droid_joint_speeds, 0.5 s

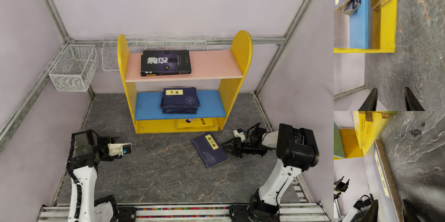R joints -18 111 47 -22 -65 4, 317 -246 24, 30 85 -43, -15 -40 -90, 34. L joints 18 50 39 -36 32 99, 265 290 175, 70 -34 -63, -68 -6 -73, 38. Camera -134 71 872, 64 -1 -77, -2 -100 0

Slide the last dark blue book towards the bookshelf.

[0.39, -0.20, -0.38, 0.84, 0.13, 0.75, 0.63, 0.00, 0.00, 0.00, 0.00, 0.00, 0.00, 0.59]
